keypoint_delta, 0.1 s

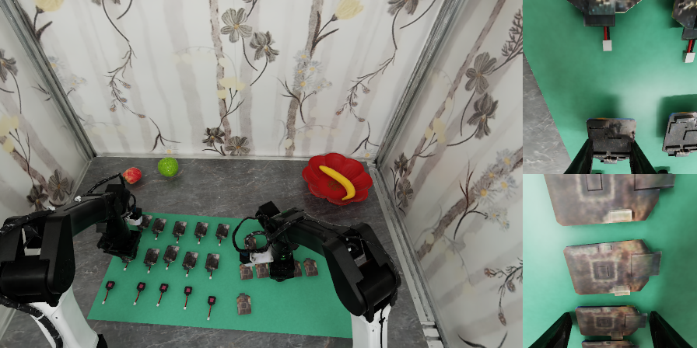R 85 858 394, 1 100 -1, -6 1 100, 70. L -370 846 422, 0 100 -3, 99 0 -13, 33. Camera 874, 3 74 67, 100 -4 0

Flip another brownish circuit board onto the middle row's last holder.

R500500500499500505500500496 L500500500489501501511501498
